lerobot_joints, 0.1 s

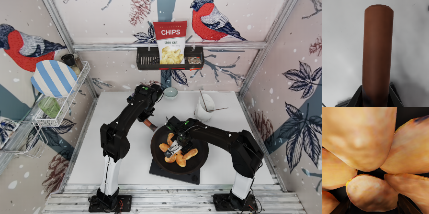R joints 46 106 79 -56 6 -84, 267 -56 72, 13 2 -99, 76 64 11, 62. L joints -28 122 127 -92 -20 -81, 391 162 183, 19 29 -94, 80 -59 -2, 31. Camera -119 51 884, 64 0 -77, -1 -100 -1
{"right_j1.pos": 45.9, "right_j2.pos": 105.7, "right_j3.pos": 78.7, "right_j4.pos": -56.4, "right_j5.pos": 6.0, "right_j6.pos": -84.3, "right_grip.pos": 69, "left_j1.pos": -28.1, "left_j2.pos": 122.2, "left_j3.pos": 126.6, "left_j4.pos": -91.5, "left_j5.pos": -20.4, "left_j6.pos": -80.8, "left_grip.pos": 35}

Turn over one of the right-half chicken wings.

{"right_j1.pos": 45.5, "right_j2.pos": 105.8, "right_j3.pos": 78.2, "right_j4.pos": -54.7, "right_j5.pos": 6.2, "right_j6.pos": -84.6, "right_grip.pos": 55, "left_j1.pos": -28.1, "left_j2.pos": 122.2, "left_j3.pos": 126.6, "left_j4.pos": -91.5, "left_j5.pos": -20.4, "left_j6.pos": -80.8, "left_grip.pos": 27}
